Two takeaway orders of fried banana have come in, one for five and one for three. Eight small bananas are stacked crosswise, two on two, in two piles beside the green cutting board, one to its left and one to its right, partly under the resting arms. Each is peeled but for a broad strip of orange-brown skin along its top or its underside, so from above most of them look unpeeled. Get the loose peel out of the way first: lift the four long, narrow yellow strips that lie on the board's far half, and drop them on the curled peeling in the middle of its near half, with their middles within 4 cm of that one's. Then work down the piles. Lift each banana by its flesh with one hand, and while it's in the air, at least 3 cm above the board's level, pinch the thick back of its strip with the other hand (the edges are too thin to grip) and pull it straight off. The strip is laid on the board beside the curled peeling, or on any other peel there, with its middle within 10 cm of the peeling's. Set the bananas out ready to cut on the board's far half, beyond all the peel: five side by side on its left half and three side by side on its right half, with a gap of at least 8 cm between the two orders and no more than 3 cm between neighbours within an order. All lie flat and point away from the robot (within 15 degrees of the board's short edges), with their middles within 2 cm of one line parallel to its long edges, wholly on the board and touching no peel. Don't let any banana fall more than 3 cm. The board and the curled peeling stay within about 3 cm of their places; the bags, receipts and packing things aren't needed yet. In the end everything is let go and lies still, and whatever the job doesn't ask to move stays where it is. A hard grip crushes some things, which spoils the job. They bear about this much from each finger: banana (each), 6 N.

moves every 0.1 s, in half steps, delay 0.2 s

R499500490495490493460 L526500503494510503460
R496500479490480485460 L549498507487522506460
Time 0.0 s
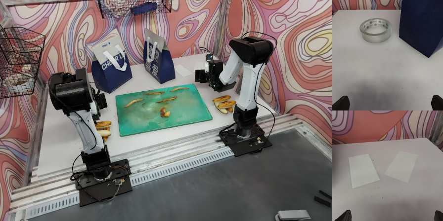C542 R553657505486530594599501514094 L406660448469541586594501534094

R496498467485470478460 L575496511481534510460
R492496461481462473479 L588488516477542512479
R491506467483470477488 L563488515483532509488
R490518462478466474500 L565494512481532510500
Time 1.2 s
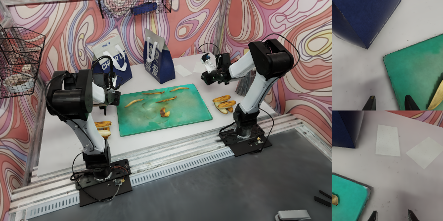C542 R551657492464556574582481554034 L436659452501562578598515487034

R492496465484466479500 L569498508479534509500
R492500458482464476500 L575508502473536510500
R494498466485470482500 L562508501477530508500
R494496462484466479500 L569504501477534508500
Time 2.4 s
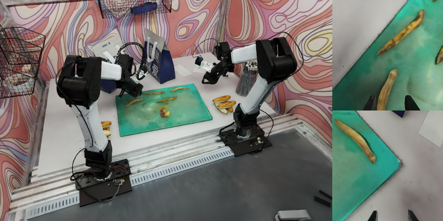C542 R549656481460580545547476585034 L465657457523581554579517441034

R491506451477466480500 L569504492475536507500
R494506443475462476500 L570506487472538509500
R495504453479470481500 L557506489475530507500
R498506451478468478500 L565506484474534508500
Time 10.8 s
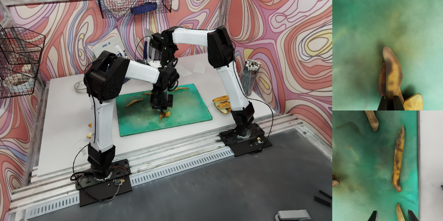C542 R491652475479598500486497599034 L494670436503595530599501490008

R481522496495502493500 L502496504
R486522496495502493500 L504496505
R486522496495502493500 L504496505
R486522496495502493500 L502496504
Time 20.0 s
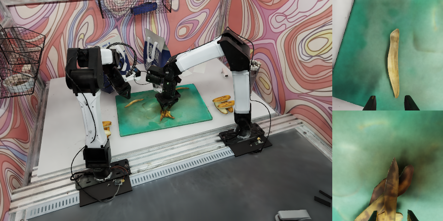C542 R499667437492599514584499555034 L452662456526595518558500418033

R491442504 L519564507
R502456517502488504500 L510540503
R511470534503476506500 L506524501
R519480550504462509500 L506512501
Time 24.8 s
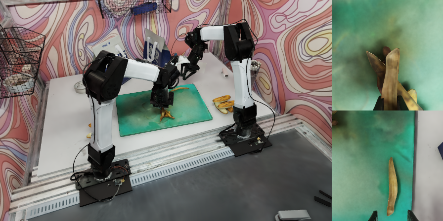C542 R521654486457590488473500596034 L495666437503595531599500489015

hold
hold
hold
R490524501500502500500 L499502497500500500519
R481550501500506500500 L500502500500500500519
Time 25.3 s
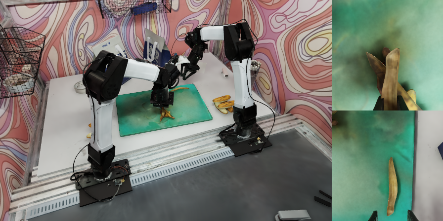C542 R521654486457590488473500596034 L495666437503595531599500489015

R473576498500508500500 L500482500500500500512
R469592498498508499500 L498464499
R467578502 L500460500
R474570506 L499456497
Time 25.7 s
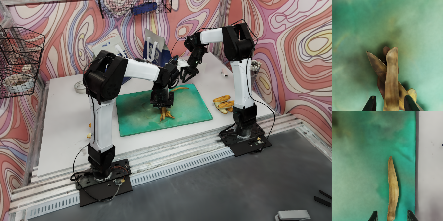C542 R520662485457590489476500597034 L495665437503595531599501489033

R484562507 L496454495
R488546505 L477458487500488500507
R491534499 L462464482503476499507
R492524498 L443470474504462500500
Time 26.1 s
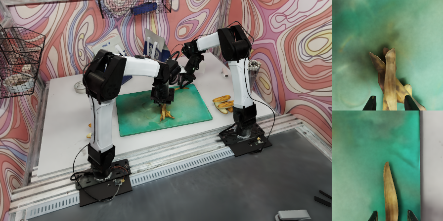C542 R517670486456590491477499597034 L495660437502595530600501491038

R494520494 L430476469504454500500
R495520493 L421484466503448502500
R496520491 L415486467503444502500
R497518489 L415486467503442502500
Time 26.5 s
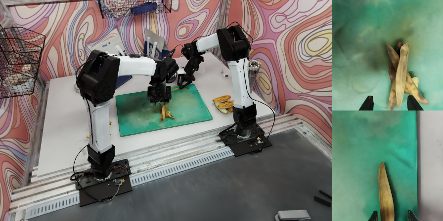C542 R517671487456589492477498597034 L487657433495595532599501512040

R498514492 L415486467503442502500
R499506497498500499477 L416486465502442504500
R500500500500502500477 L414488464502442504500
R501476503502512501487 L414490462502444504500
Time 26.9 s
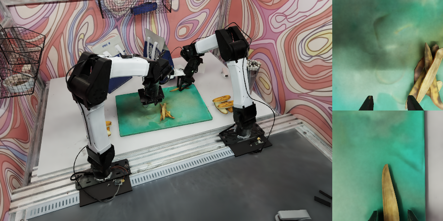C542 R516673486457590490477500597020 L476655430487594531592501538040

R501452503502524501495 L413490459501444505500
R496430491502538501495 L413490459501444505500
R489410482503548502495 L416490458501444505500
R477412464507552504505 L413492455501444505500
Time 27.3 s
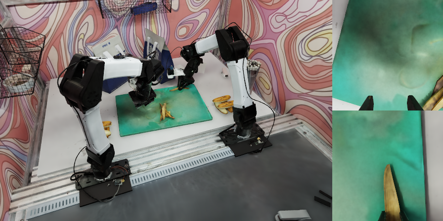C542 R517671484458590492488503599016 L466654426478594527578501562040

R467428449507556504500 L413492455500444507500
R465456436504558505500 L416490454500446507500
R464468438506560506500 L420492454500448507500
R472470465508550507500 L436494459499460506500
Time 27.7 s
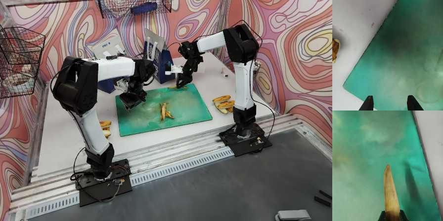C542 R513664473459591501508503600016 L456652423471593522561500579040

R469464473511552509500 L439494458499462506500
R464462470511554509500 L436494459497460505500
R472466472511546509500 L442496460497466505500
R467464465510546510500 L439496458497464505500
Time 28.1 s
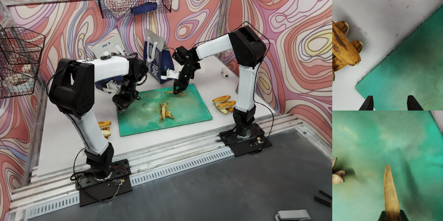C542 R509664463462592509530502595016 L448651420467593517543499590040

R468466463510552510500 L436494454496462507500
R474466473510546510500 L443496458496466507500
R468466463509548512500 L443494455496464507500
R470464464509552512500 L442496453497462505500
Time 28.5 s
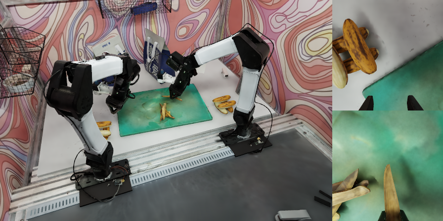C542 R504664452466593516545501589016 L440650417464592511525499597040

R475466472510548510500 L445496455495466504500
R476468470509546512500 L447496456494468506500
R482470478508546509500 L455496458494472506500
R485472482508542509500 L457496459494474506500
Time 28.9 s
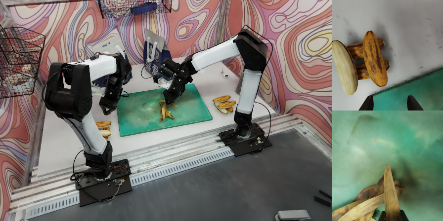C542 R500664443470592524563500578016 L433650414462592504506498600040

R484474484507536508500 L463496460495478504500
R483480497507532508500 L474496464495486504500
R484488507508530507500 L484498468494492503500
R487494511508526507500 L489500471494496503500
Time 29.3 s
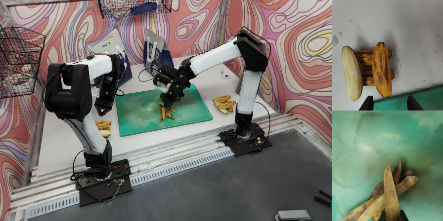C542 R498663438473592529572500569016 L429649413461592501496497600040

R488494509508522507500 L489500471494498503500
R486492508508520507500 L490500473494498503500
R486492508508520507500 L490500473494498503500
R485492510508516507500 L491500476494498503500
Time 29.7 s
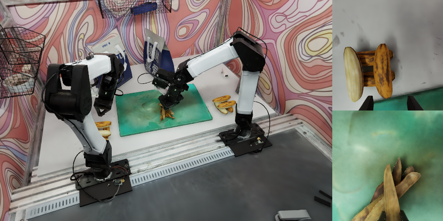C542 R498666436477592532580499561016 L428649412460592500495498600040

R486484513508512509500 L493500484
R485480514508508509500 L496500491
R485480514508506507500
R485480514508504507500
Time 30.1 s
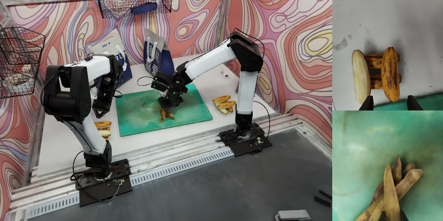C542 R498667436478592533582499557016 L427649409459591498494500600040

R485480514508502507500
R486478513508502507500
R486480513508502507500
R488482509506502506500
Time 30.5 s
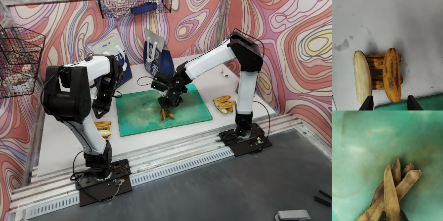C542 R498667437478592534583499556016 L427649409459591498494500600040

R493488505
R496492502
R498496499
hold
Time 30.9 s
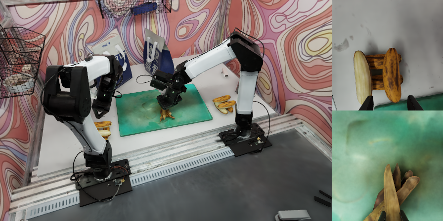C542 R497665438477590537583499555016 L427649409459591498494500600040

hold
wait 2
R500498500499500502519 L501514503498496511500
R500496500499500502519 L500528504497492521500
R500476500499500502512 L499550506497488533500
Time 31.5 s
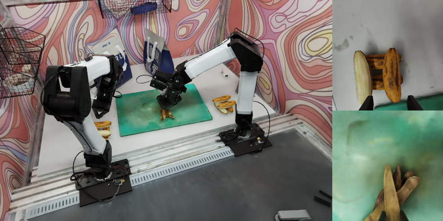C542 R497665438477590537583499555021 L427649409459591497493500600040

R500458500 L500564512497486537500
R502458501 L497548512501488531500
R507462500 L498540515505492519500
R515476497 L501534514508496509500
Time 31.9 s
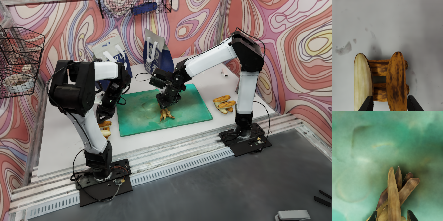C542 R495660438474589537583501555033 L427658408444582490487504599040

R516482496498498492500 L503538511506498506500
R514486496499500495500 L506532510
R510488499493500496500 L506530510
R509492501490502497500 L507526508
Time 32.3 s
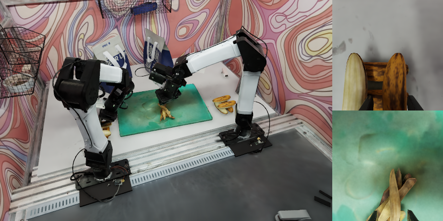C542 R495656438475589537583501555033 L426662409442581491485500599040

R506492501488502497500 L508528507
R504496500485502498500 L509526505
R506500501483502497500 L506526506
R507504500481502496500 L507526504
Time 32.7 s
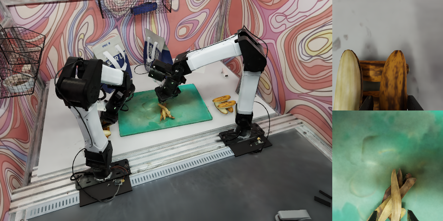C542 R494654438474590535584503555033 L427665409442581491485499599040

R508508498484502495500 L505522503
R509512496487502495500 L505516503
R510516494490500494500 L505510503
R509518496491500492500 L505508503
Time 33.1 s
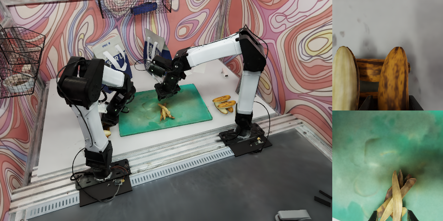C542 R494652439473591531584506554033 L427667409442581492485499599040

R508516498492500493500 L503508502
R507516500492500493500 L503506502
R507516500494500494500
R505514499496500495500
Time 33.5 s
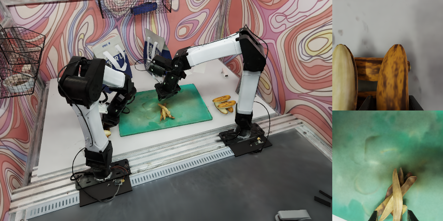C542 R494652439474592529584507553033 L427668410442581492485500599040

R504508498
R501504498
hold
hold
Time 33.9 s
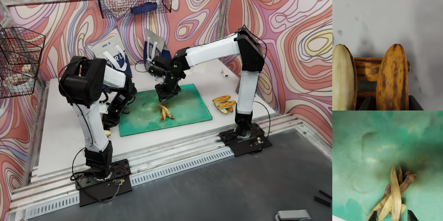C542 R495654438476593527584506553033 L427668410441580492486500599040

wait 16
L500502500500500500488
L500502500500500500488
L500502500500500500493
hold
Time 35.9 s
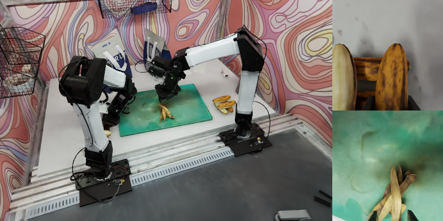C542 R495654438476593527584506553033 L427668410441581491486500599029

hold
hold
L500500500500500500494
L500500500500500500494
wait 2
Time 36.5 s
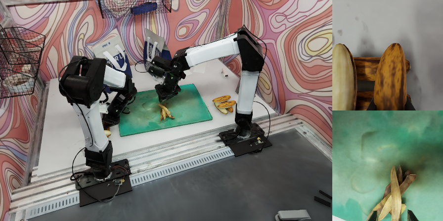C542 R495654438476593527584506553033 L427668410441581491486500599025

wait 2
L494472499
L488446497
L501436503500516507500
L512432503498530515500
R495494504487502502500 L525452501493542524500
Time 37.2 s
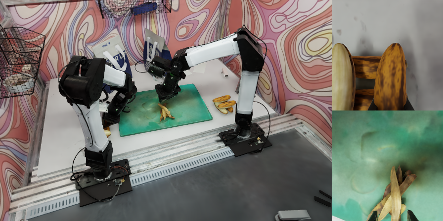C542 R495654438476593528585506553033 L428664412442581495488497599025

R491486508477506503500 L530464504492548530500
R482474511462510506500 L530472508495548532500
R475462507451510509500 L526476511496548535500
R475458499444510509500 L525480512496548535500
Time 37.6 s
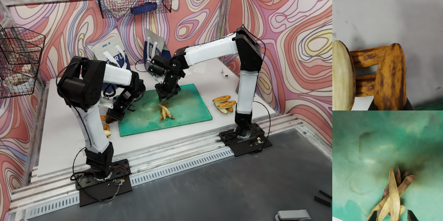C542 R494654441476595522586510550033 L436661413437577507509498600025

R480462491439510506500 L524480514497548537500
R480464482435508504500 L526482515498550536500
R480464475434508506500 L528484516500550537500
R470462460434510506500 L528484519500550537500
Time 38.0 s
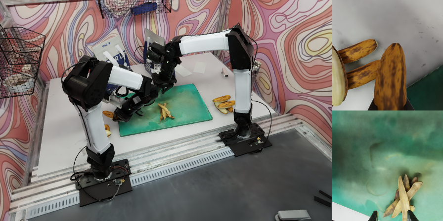C542 R489648446472596502589525539033 L443660415432570523533502594025

R464460447434510506500 L529482521502550536500
R457466431447506504500 L531482522502552536500
R456474424460504502500 L533482523502552536500
R474480437472504500500 L536482525502552536500
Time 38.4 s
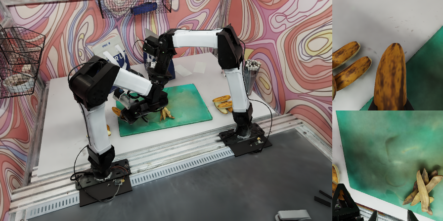C542 R482644443468593480589537526033 L450660417432562540555507583025

R484482452481502501500 L538482526504552537500
R495484472486502501500 L541482526504552537500
R498486483490500501500 L541482526505552535500
R497486485492500502500 L544482528507552536500
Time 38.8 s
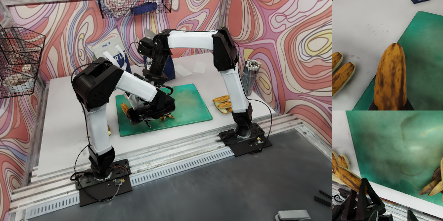C542 R479643437468591473590538522033 L459659420439553558575517564025

R498486487492500502500 L544480528508552535500
R497488489492500502500 L532476525508538526500
R498490492 L532470525511534520500
R499496495 L532468525512532519500
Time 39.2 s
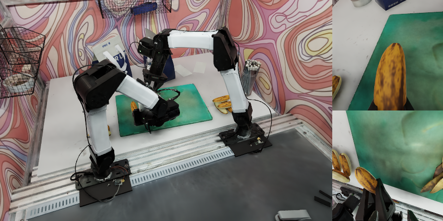C542 R479642436467590471590539521033 L465661423447548570585528545025

L532470521512532519500
L522470517513524514500
L521470516514520512500
L519468515515516511500
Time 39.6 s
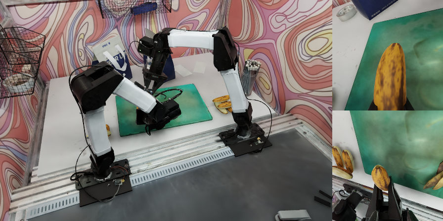C542 R479641435467589469590540520033 L469661424455545577589533533025

L518470513513516510500
L518470513513516510500
L516470512513516510500
L513470510512514507500
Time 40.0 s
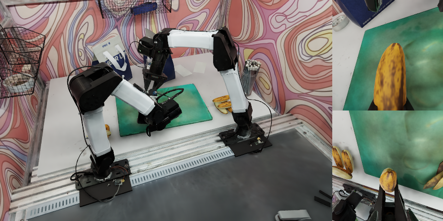C542 R479642435468589469590539520033 L472660426460543581589538524025

L508470509514508504500
L503470506513504501500
L501472505512500500500
L498474503512498500500
